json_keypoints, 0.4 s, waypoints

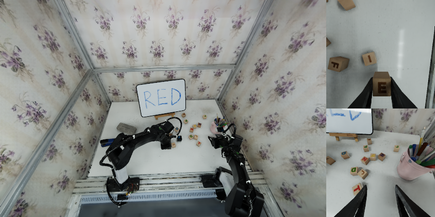R 264 -323 116, 83 24 -51, 27 -96 -1, 53. L 222 -2 70, -1 -35 -94, -100 -3 3, 29. Camera -141 53 910, 66 -2 -76, -4 -100 0
{"right": {"points": [164.1, -351.1, 177.3, 253.8, -287.8, 116.6, 273.3, -357.8, 115.9]}, "left": {"points": [223.4, 40.1, 182.0, 197.4, -3.2, 70.4, 246.4, -1.6, 69.1]}}

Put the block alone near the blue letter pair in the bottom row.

{"right": {"points": [164.1, -350.9, 177.1, 253.8, -287.7, 116.5, 273.2, -357.3, 115.8]}, "left": {"points": [195.2, 81.0, 176.8, 184.4, 32.5, 67.1, 204.4, 32.5, 67.0]}}
